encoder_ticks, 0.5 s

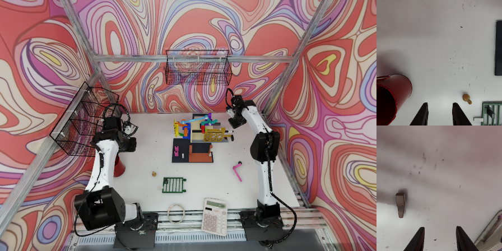R joints 8 138 134 -72 10 -18, 518 -270 110, 24 -15 -96, 37 -90 23, 35. L joints 12 79 74 -62 7 11, 309 348 201, 40 -4 -91, -1 -100 5, 27. Camera -123 65 890, 64 -2 -77, -2 -100 1
2134,3621,3571,1229,2164,1842,35,2189,2945,2889,1347,2125,2175,27

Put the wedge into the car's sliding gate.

2152,3735,3692,1119,2073,1897,36,2189,2945,2889,1347,2125,2175,28
